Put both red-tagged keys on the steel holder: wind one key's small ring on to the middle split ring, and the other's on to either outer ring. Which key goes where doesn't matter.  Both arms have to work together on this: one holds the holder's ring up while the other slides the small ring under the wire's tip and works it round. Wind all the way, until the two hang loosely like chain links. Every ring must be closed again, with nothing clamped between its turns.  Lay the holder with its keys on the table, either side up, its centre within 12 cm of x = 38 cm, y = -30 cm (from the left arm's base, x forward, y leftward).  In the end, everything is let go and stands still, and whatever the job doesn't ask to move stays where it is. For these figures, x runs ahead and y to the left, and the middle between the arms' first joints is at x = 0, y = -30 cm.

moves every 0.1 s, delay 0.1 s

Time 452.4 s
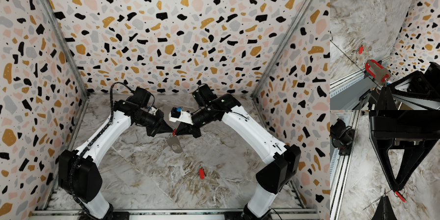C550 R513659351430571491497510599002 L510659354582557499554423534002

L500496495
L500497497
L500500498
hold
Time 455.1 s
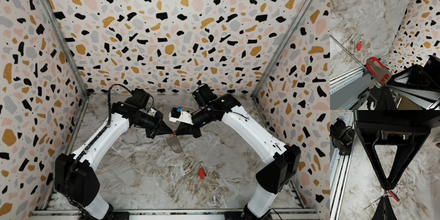C550 R513659351430571490496510599002 L510657351583555498552422534002

L500501498
L500501497
L500502496
L501502495
R499500502 L501502495
R499500503 L501502495
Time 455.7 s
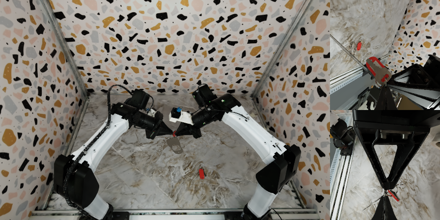C550 R513659350431571489496511599002 L510657350584555499552422534002

R499500503 L501502494
R499500503 L501503493
R499500503 L501503493
R499500503 L501503493
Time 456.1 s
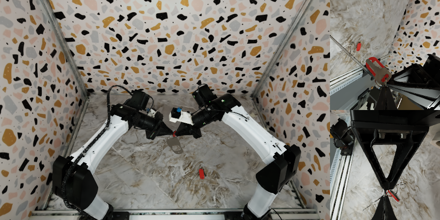C550 R513659350431571489496511599002 L510657350584555500552421533002

R499500503 L501503493497500501500
R499500503 L500503493497501501500
R499500503 L500503494497501501500
R499500503 L501503494497501501500
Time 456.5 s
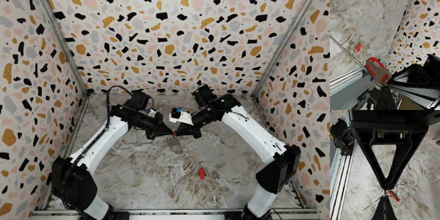C550 R513659350431571489496511599002 L510657350584555501551421533002

R499500503 L501503494497501501500
R499500503 L500503494497501501500
R500500503 L500502494497501501500
R500500504 L500502495497501500500
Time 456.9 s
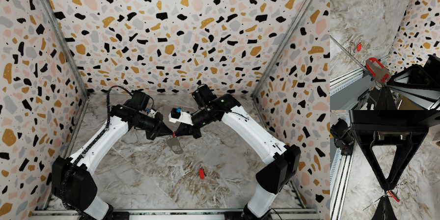C550 R513659350431571489496511599002 L510657350583555500552422534002

R500499504 L501502496
R500499505 L501501496
R500499505 L501501496
R500499505 L499502496
R500499505 L498503496
R500499505 L497504496
R500499505 L496505496
R500499505 L496504497
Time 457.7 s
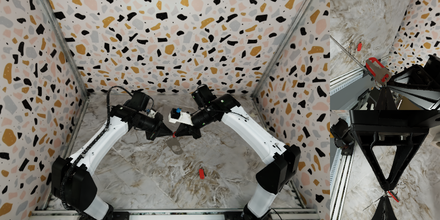C550 R513659349431571489495512599002 L510657349583555500552421534002

R501499505 L497504497
R501499506 L497503498
R501499506 L497503498
R501499506 L497503498
R501499506 L497503498
R501499506 L497503498
R501499506 L497503498
R501499505 L496503498
R501499505 L495504498
R500499505 L494504498
R501499505 L493505497
R501499505 L493505497
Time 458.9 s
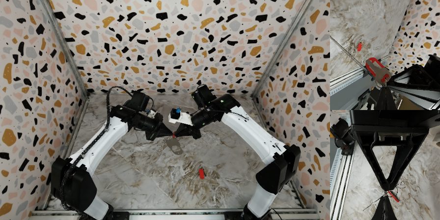C550 R513659349431571488495512599002 L509657349583555501552421533002

R501499505 L492506497
R500499504 L494502498
R500499504 L495502498
R501499504 L495502497
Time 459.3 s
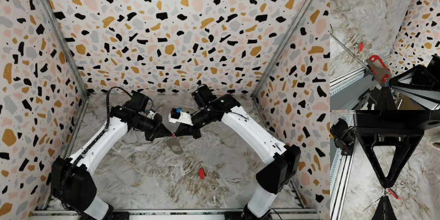C550 R513659350430571489496511599002 L509658349583556500552422533002

R501499504 L495502497
R501499504 L495502497
R500499504 L495501497
R501499504 L495502497
R501499504 L495502497
R501499504 L494502497
R501500504 L494503497
R500499504 L494504497
R501499504 L493505497
R501499504 L493505497
R501499504 L494505497
